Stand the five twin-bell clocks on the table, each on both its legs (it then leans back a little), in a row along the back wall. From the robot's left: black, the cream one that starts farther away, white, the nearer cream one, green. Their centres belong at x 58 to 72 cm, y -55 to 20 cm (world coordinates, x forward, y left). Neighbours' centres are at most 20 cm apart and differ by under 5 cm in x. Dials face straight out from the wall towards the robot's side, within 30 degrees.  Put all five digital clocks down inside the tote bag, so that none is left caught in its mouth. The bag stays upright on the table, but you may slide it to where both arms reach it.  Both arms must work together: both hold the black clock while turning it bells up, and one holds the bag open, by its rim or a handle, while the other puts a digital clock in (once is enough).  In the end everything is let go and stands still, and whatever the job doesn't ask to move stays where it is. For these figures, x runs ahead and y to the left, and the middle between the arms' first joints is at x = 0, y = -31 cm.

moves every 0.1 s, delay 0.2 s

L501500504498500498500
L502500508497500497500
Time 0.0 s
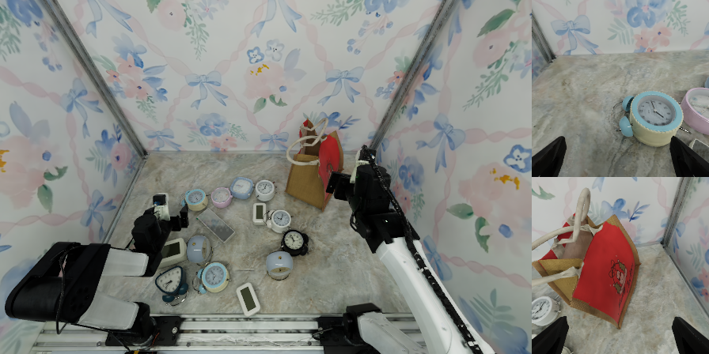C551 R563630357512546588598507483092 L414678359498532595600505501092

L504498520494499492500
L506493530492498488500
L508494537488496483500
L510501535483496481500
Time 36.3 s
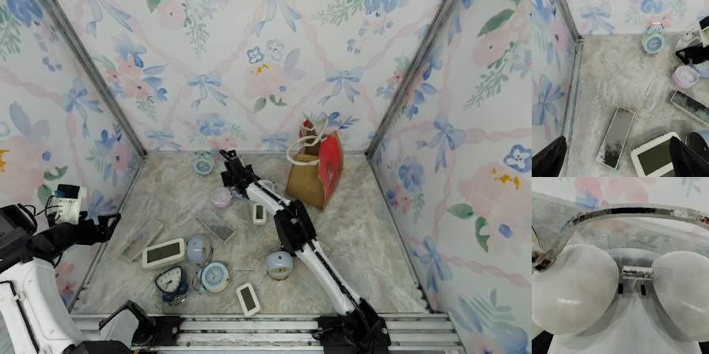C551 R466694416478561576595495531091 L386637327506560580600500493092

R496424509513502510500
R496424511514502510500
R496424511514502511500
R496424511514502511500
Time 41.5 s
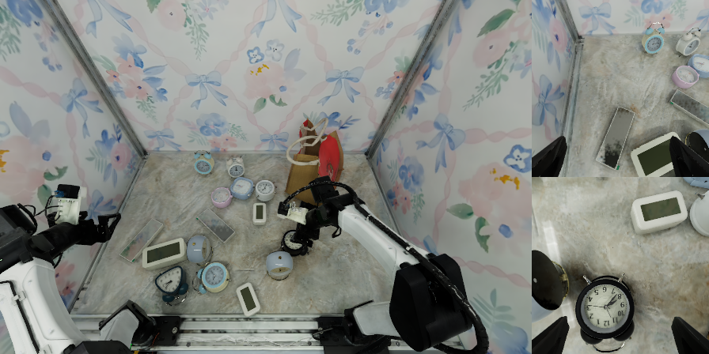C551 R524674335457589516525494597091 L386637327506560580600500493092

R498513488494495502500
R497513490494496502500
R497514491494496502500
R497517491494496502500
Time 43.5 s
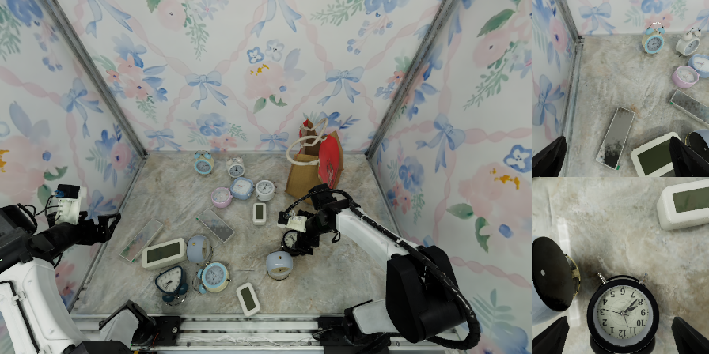C551 R524681331454588508518501598091 L386637327506560580600500493092

hold
R500501501499500498500
R500502501499500495500
R501504503498501490500
R501504506499501485500
R500506508500501486500
R502510507501502488500
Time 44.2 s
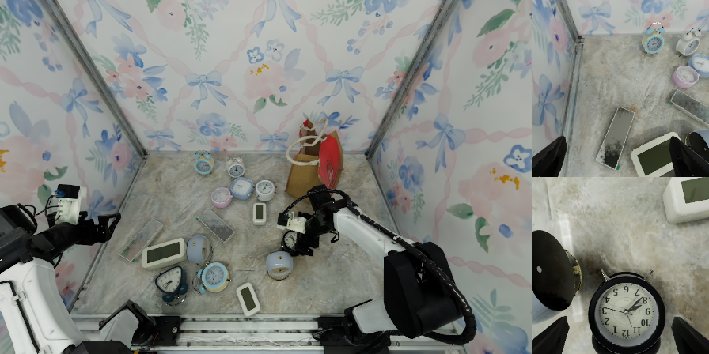C551 R524683330458591505517503598091 L386637327506560580600500493092

R505514506501503491500
R504514506501502494500
R502512505502502496500
R501512504502501498500
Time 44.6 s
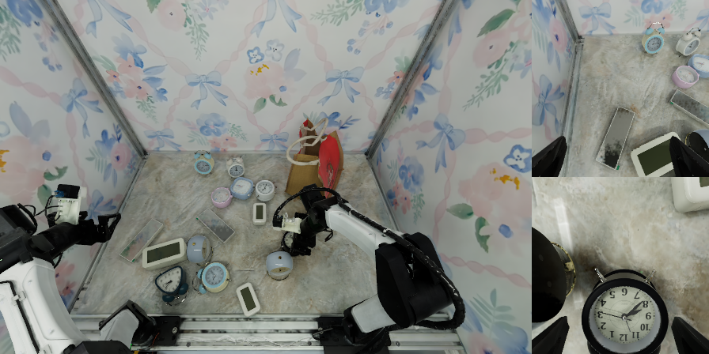C551 R524687331467594503517503598091 L386637327506560580600500493092

R500510504503501498500
R499510505503501499500
R499510506503501499500
R498509506
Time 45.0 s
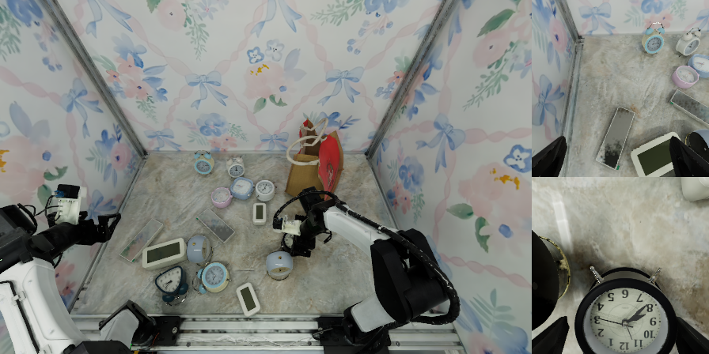C551 R525690330468595503518503598091 L386637327506560580600500493092

R498508506
R499505505
R499503504
R499501504
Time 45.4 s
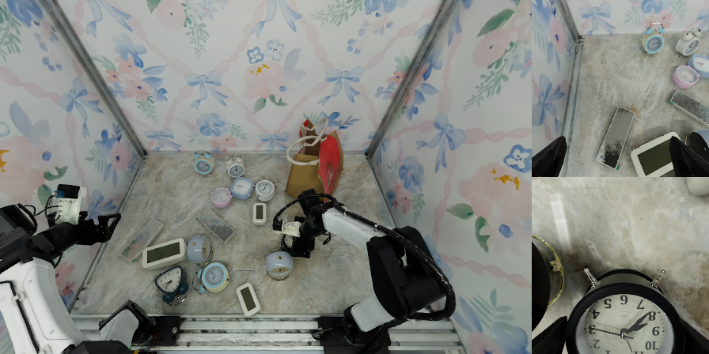C551 R525693330468595503518503598091 L386637327506560580600500493092

R499501504
R499501503
R499501503
R500501503
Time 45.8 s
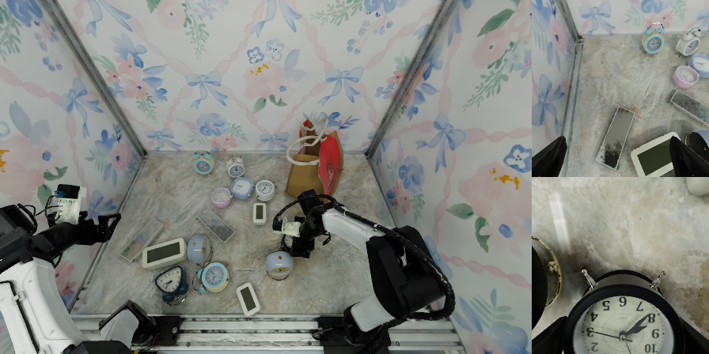C551 R525693331468595504518502598091 L386637327506560580600500493092

R500500502
hold
hold
hold
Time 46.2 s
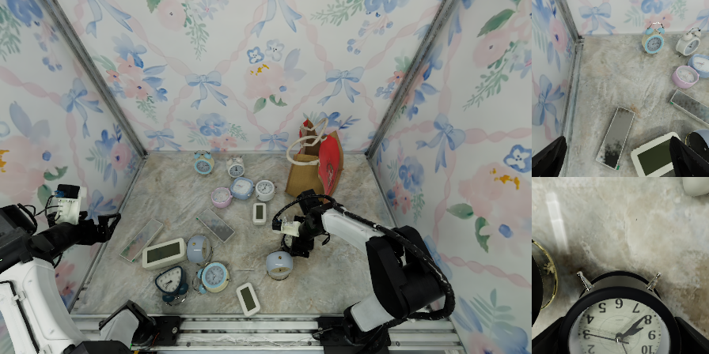C551 R524693331469595505519501598091 L386637327506560580600500493092

hold
hold
R500500500500500500470
R500500500500500500470
R500500500500500500478
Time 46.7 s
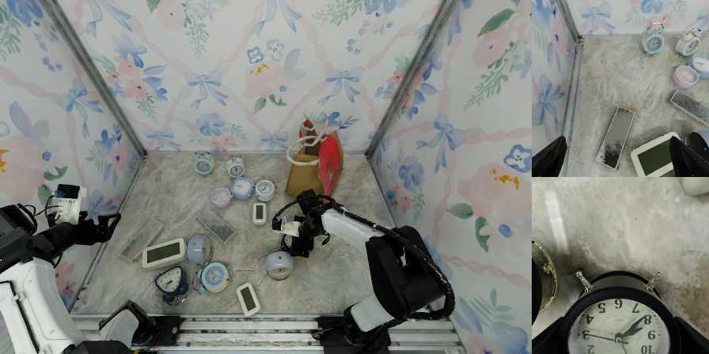C551 R525693331469595505519501598087 L386637327506560580600500493092

R500500500500500500478
R500500500500500500478
R500496500
R500492500
R500482500
R499470501
R497455503
R494442505502499501490
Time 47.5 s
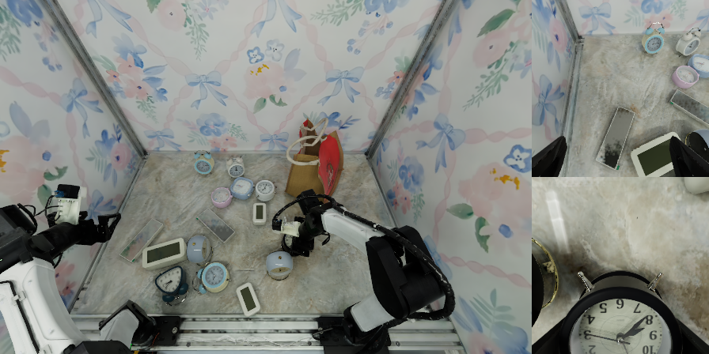C551 R525693331470595504519502598084 L386637327506560580600500493092

R484436505503496502490
R477436503502493502490
R470449499500491501490
R467460497498490500490
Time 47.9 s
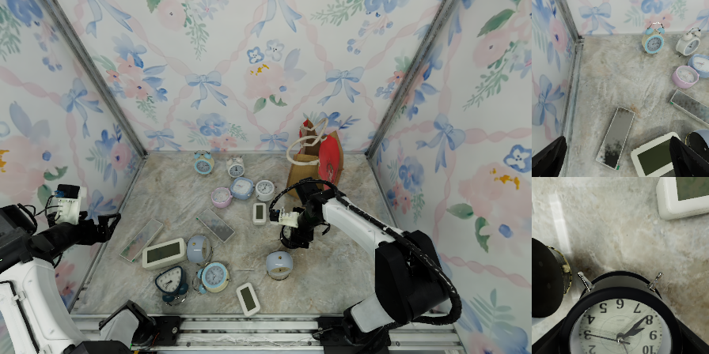C551 R521679334470595505516500599084 L386637327506560580600500493092

R467473496496490499490
R465483495496490499490
R463485495498490500490
R465486496499491500490
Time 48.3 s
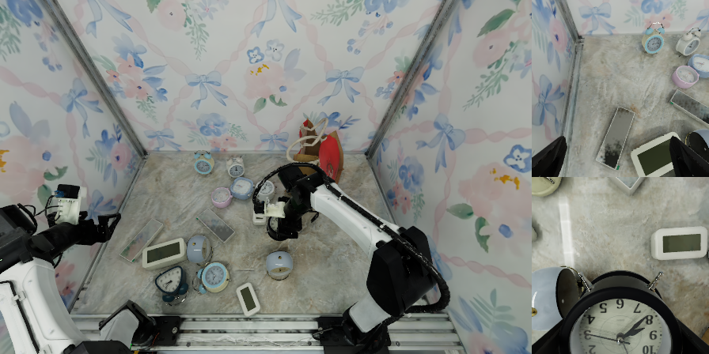C551 R509668335469595502504500600084 L386637327506560580600500493092

R464495496500491501490
R464505496500491501490
R470509497500493501490
R473517499501494501490
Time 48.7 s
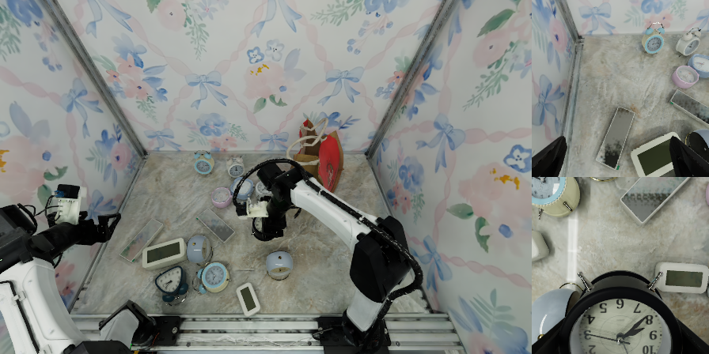C551 R497667333470595497493501600084 L386637327506560580600500493092

R475521503503495503490
R478520504504496504490
R484528503502497503490
R488530503502498503490
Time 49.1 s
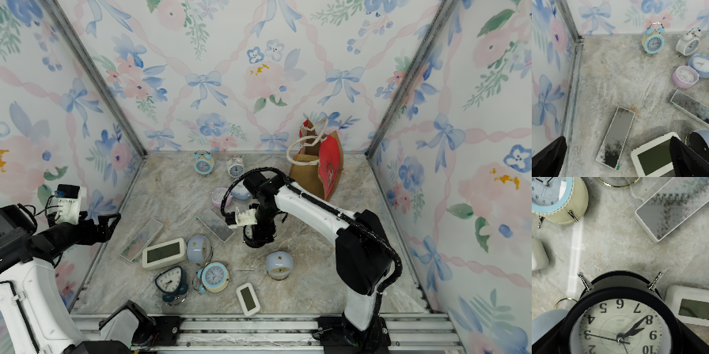C551 R489675331472596493485503599084 L386637327506560580600500493092

R490527505502499503490
R492522505503499503490
R492516506503500504490
R493512505503500504490
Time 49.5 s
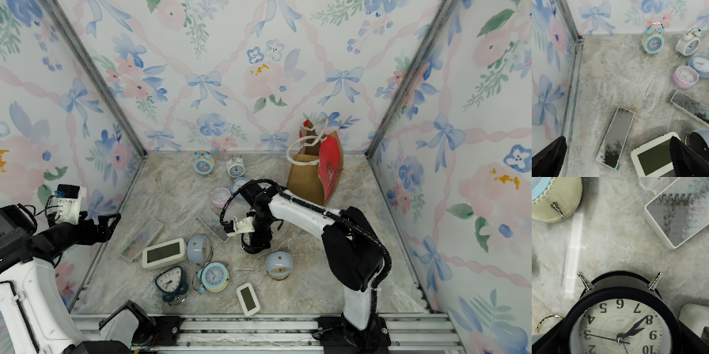C551 R488685330473596491483504598084 L386637327506560580600500493092

R494510505502500503490
R494509505502500503490
R495508504
R496507503
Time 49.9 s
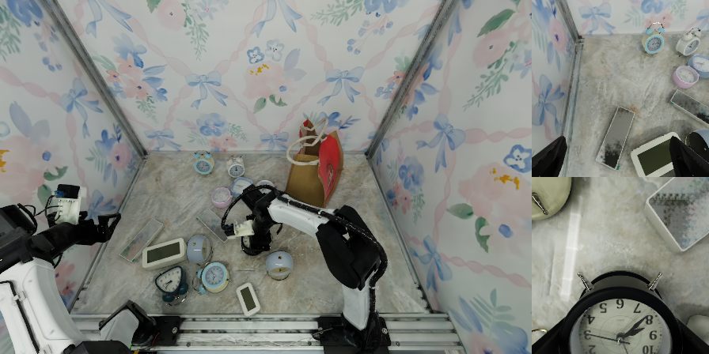C551 R487691331472596493483502599084 L386637327506560580600500493092

R496506502
R496505503
R496504502
R498504501
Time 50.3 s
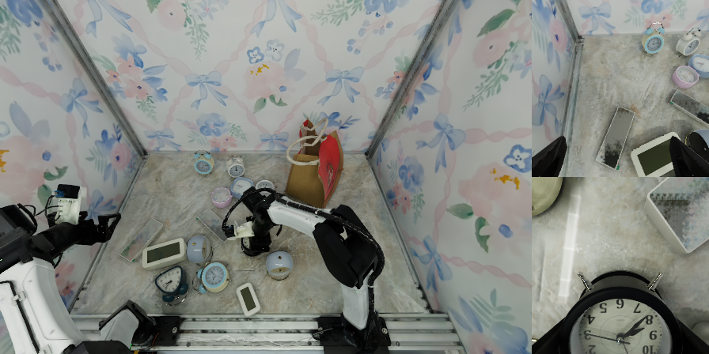C551 R487693331471595494483501599084 L386637327506560580600500493092

R499504500
R499504500
R500504500
R500504500
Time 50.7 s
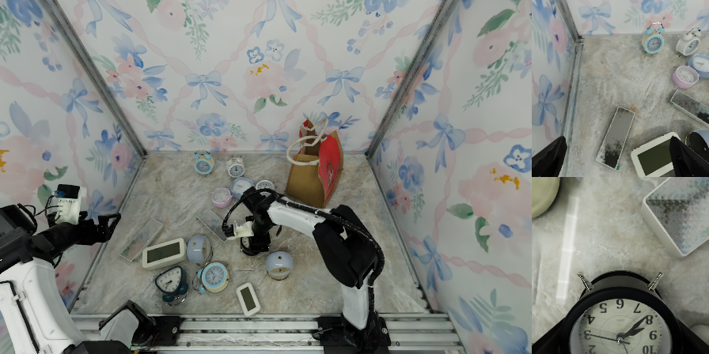C551 R486693331470595494483500599084 L386637327506560580600500493092

R500504500
R500504500
R500504500
R500504500499500500514
R500504500499500500509
R500504500499500500508
hold
R500495500
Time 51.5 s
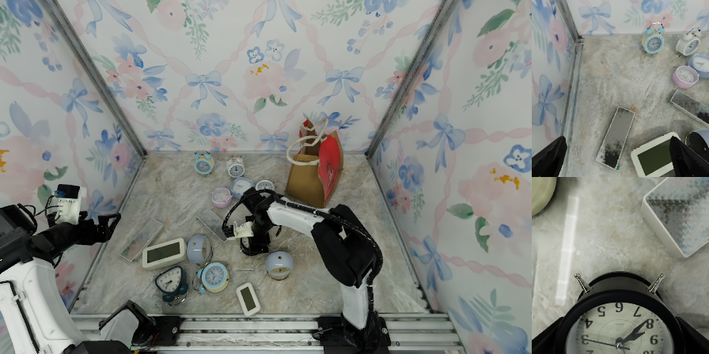C551 R486695331470595494483501599091 L386637327506560580600500493092

R499495500
R500495500
R500495500
R499491500 L503500503498502499500
R499488500 L506501506497504499500
R499479501 L514503514492508498500
R498470502 L520503520489511498500
R498458503 L527505525486514499500
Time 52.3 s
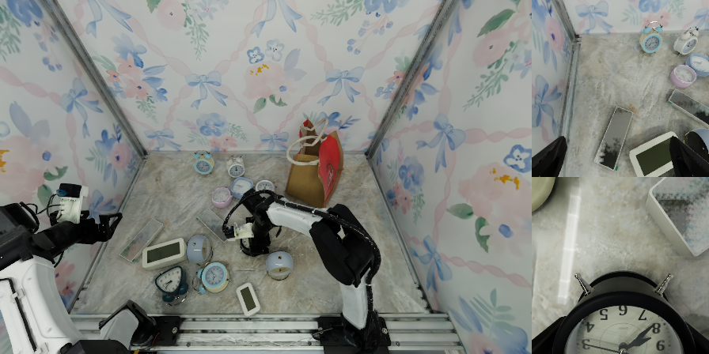C551 R486696331471595493483502598091 L387638328509561578599498490092

R499450502 L529509524484514500500
R500456501 L521509516486509501500
R507457502502503501500 L522510513486509502500
R514459503501506500500 L525511513485510503500
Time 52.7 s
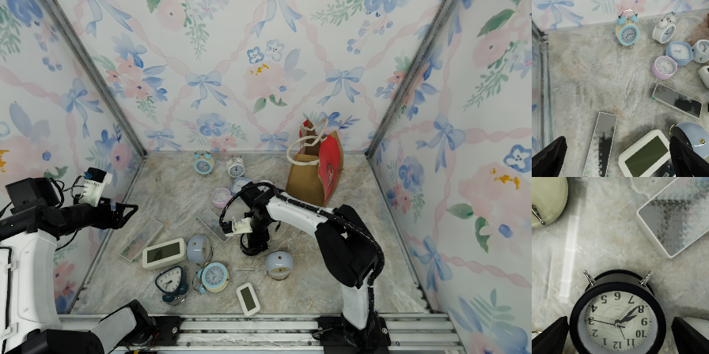C551 R485687332470595493483501599091 L396639337523570567596495472092

R515464504501507500500 L524510512487509503500
R522463511503512501500 L526512511487510504500
R528465515504516502500 L527514509486510505500
R528470515504515501500 L526511509487509505500
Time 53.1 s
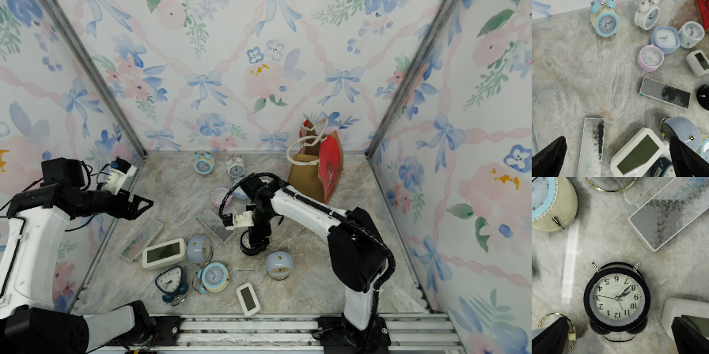C551 R487678333469595495487501599091 L405641343530578555591493460092

R532472515504517501500 L529513509487510505500
R534477514503518500500 L530515506487510507500
R533481511503517500500 L529514505488510507500
R535480512503518500500 L531515503488510508500
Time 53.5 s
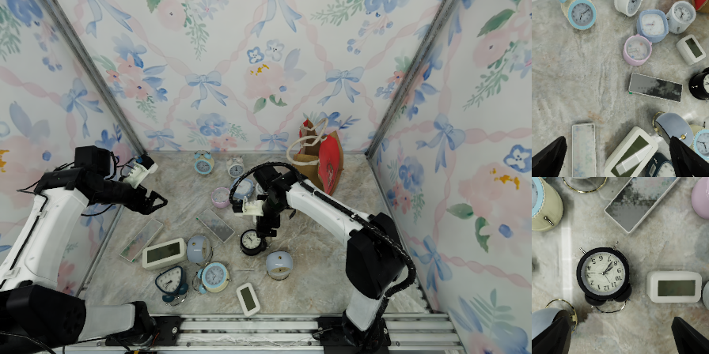C551 R495669338466594502502498600091 L415645347533585542586492449092

R536479510504519500500 L531516502488510509500
R534480510504518500500 L530515501489510509500
R536481508504519500500 L531516499489510509500
R536481508504519500500 L531517497489510510500
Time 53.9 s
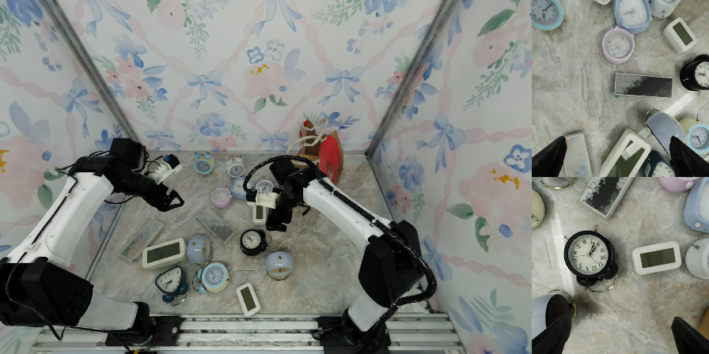C551 R505664342466593510520497598091 L427648349533590529578492437092

R535483507504518500500 L531516496490510510500
R535482506504519500500 L532517494490511511500
R535482504504519501500 L532518492490511512500
R535483503504519501500 L530517492491511513500
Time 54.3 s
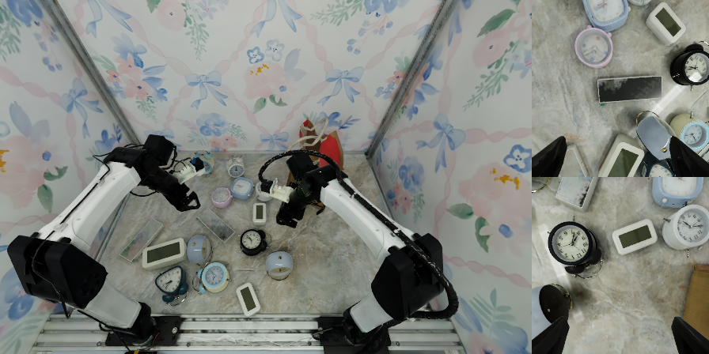C551 R515658345467593519537495593091 L439653350529594517568492428092

R536483502504519501500 L531518489491511513500
R535483501504519500500 L530519487492511514500
R534485501504518500500 L529518486493511514500
R534485499505519500500 L529519484493511514500
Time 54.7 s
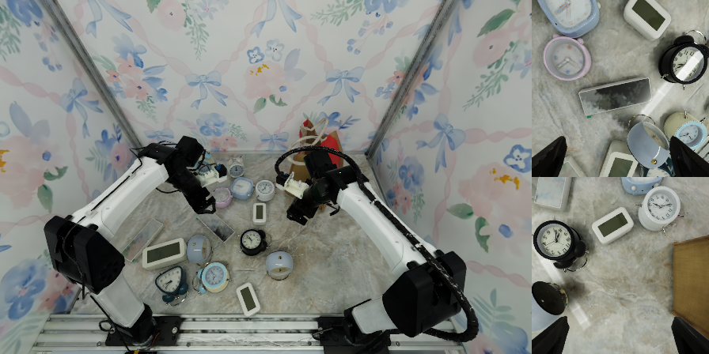C551 R525654346469591527554493584091 L452657349522597507558494419092

R535486498505519501500 L528519483494512514500
R534486498505519501500 L526519482494511514500
R534485498505519501500 L526519480495512515500
R534485497505519501500 L526519478496512516500
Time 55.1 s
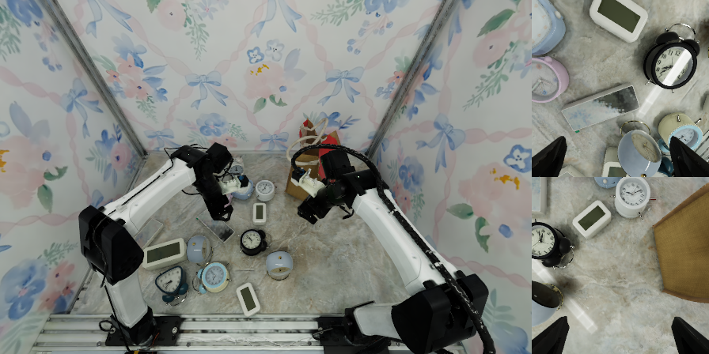C551 R535650345473590535568492573091 L465662345512599501545495411092

R533487496505519501500 L524519477496512516500
R534487494505520501500 L523521476496512516500
R534487492505520501500 L521523476497511516500
R532488493505519501500 L516522478498510515500
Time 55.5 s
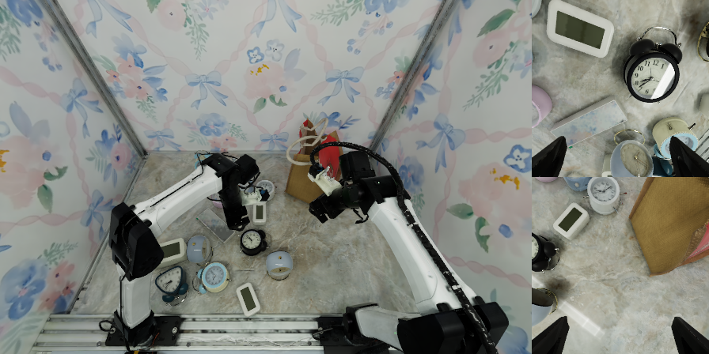C551 R545646344477588542580492559091 L477667339502600498531498405092

R535487490506521501500 L511526480498508513500
R538486488506523502500 L508530484499507512500
R541486485507526502500 L501529490499504510500
R541485483508527502500 L497529494499502509500
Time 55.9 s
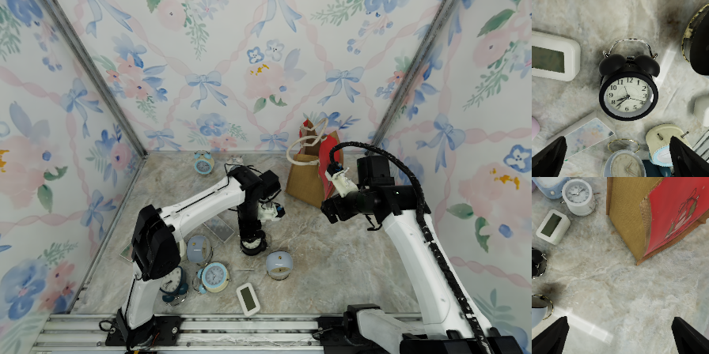C551 R555642341484585550590492542091 L485674332493600497519499402092

R539487481508527502500 L493522497499500507500
R539487480508527502500 L493515499499500506500
R528491487506520501500 L493511498499500505500
R525492488505519501500 L493509497499500506500
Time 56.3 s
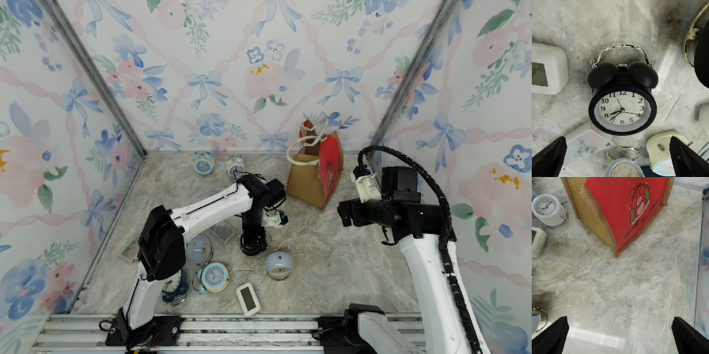C551 R567638335495581558598494517091 L487679331490599498517499401092

R523494488505517501500 L492509497499500506500
R523494487505518501500 L492509496498500506500
R518494490505514500500 L493508496498500506500
R515494492505512499500 L494507495498500505500
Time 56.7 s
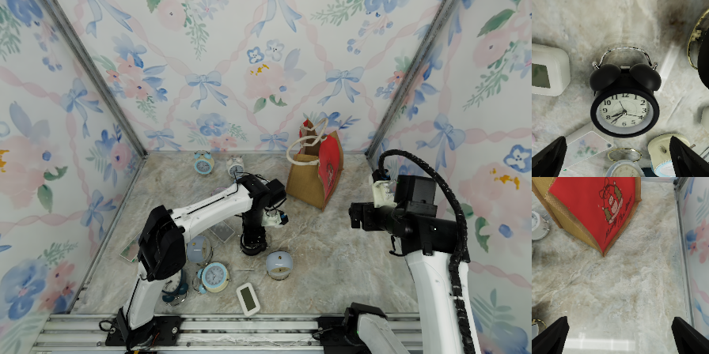C551 R573636330503579562600497499091 L487680332489599499517500401092

R515496493504511499500 L495503496499500503500
R516496493504511499500 L497499496
R515494493504510499500 L498498498
R514495494504510499500 L500497499
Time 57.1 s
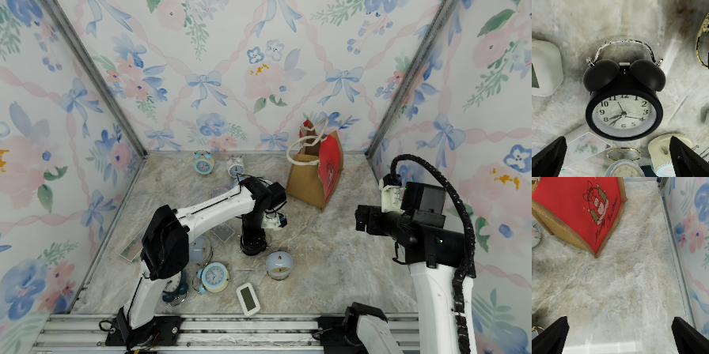C551 R577636327508577563599499489091 L485682331485599497517500401092

R511496495503508498500 L500496500
R511496495503508498500 L501496500
R512496495504508498500 L501496500
R512496495504508498500 L501496500
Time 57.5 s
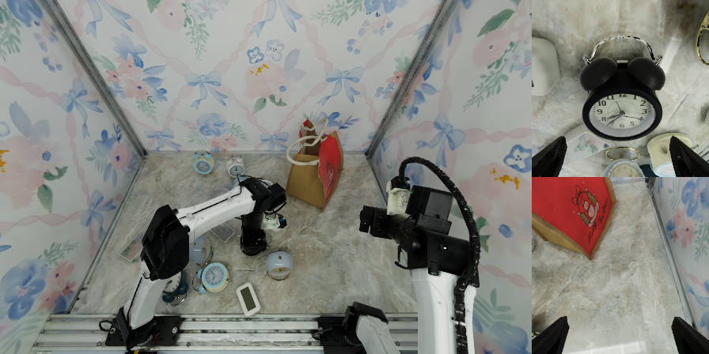C551 R579635325511576564598500483091 L485683330484599497517499401092

R510496497503506498500 L500496500
R508495500503504498500 L500496501
R507496501502504497500 L500496501
R507496501502503497500 L501496501
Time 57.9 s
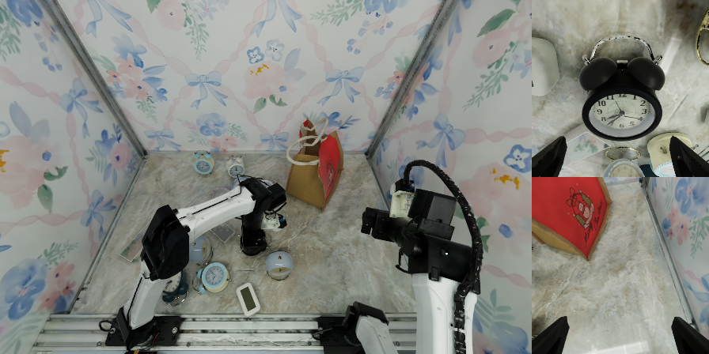C551 R580635324514575565598501479091 L485683330484599497517499401092

R506496501502503497500 L501496501
R506496501502503498500 L501497501
R504496502502502498500
R503496502503501498500
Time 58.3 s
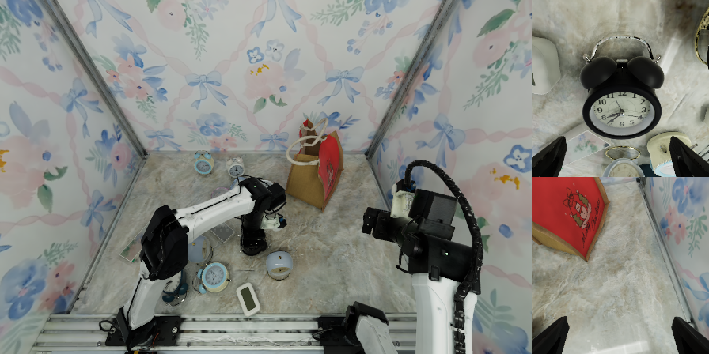C551 R581635323515575564597500477091 L485682330485599497517500401092

R501496502
R501498501
hold
hold
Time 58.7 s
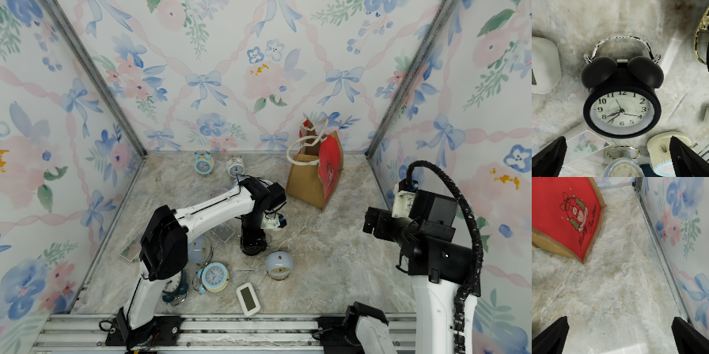C551 R582634324518574565597499475091 L485682330485599497517500401092

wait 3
L501501500
L502503499
L503508498
L504514497
L504521497
L503524497
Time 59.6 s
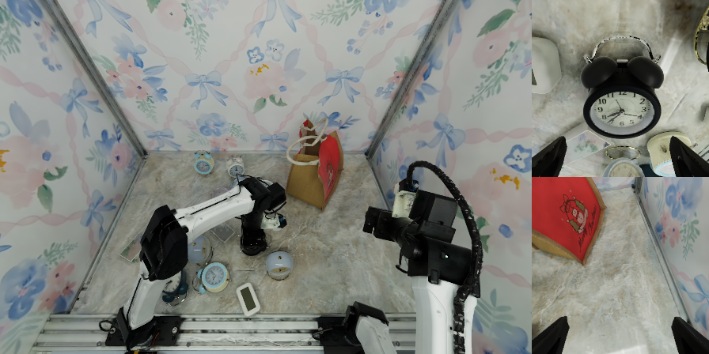C551 R582634324518573566597499475091 L485682330485599497516500401092

L503521499
L504520500
L504519500
L503520500
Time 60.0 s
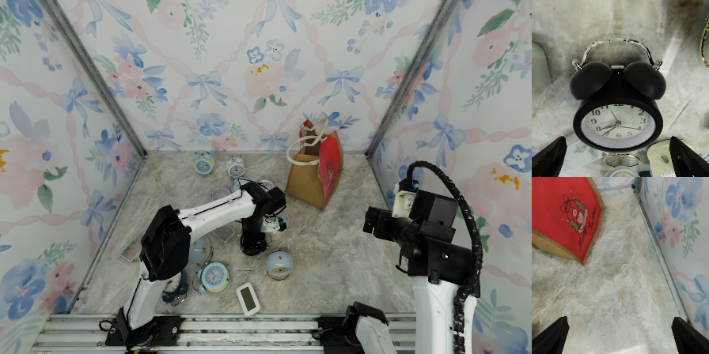C551 R582634324518573566597499475091 L485686329485599497516500401092

L502520499
L502518499
L501519498
L501520499
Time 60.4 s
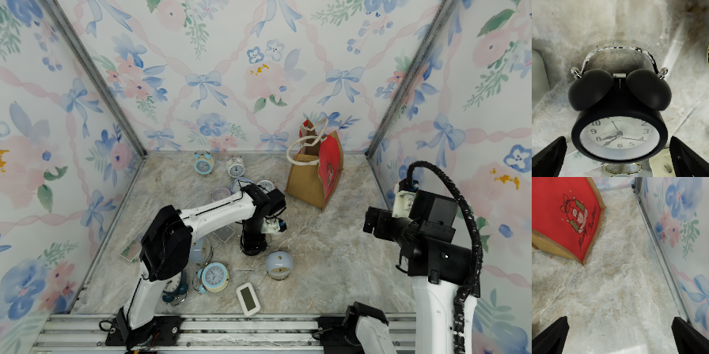C551 R582634324518573566597499475091 L486689330486599498516500401092

L501519498
L501516498
L500515498
L500515497
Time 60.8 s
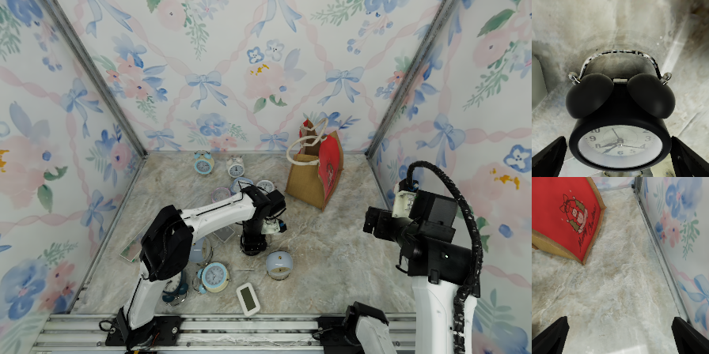C551 R582634324518573566597499475091 L486690330487599499516501401092

L499515497498500502500
L499515497498500502500
L499514497498500502500
L500512498
